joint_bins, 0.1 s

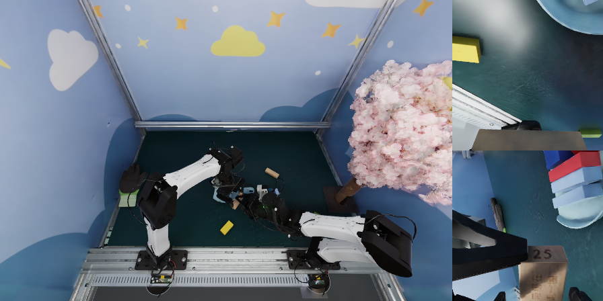R joints 56 68 22 23 1 90, 200 -12 124, 52 73 -43, -25 -35 -90, 39. L joints -43 105 88 -67 26 -99, 211 4 136, -24 -36 -90, 81 -58 2, 73. Camera -135 56 869, 64 -1 -77, 0 -100 1

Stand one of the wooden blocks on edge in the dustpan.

129 116 126 119 128 128 107 129 128 127 128 128 129 171
